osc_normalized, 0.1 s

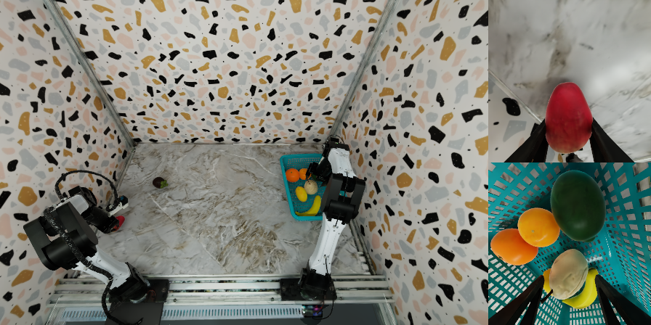R 437 -414 78, 9 9 -99, -46 -88 -13, 72. L 243 491 29, 12 0 -99, -53 -84 -7, 49. Camera -118 -58 899, 63 -2 -78, -1 -100 1

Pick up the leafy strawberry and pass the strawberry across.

[-0.023, 0.110, 0.073, 0.070, -0.043, 0.051, -0.57, -0.001, -0.020, 0.075, -0.006, -0.006, -0.006, 0.85]
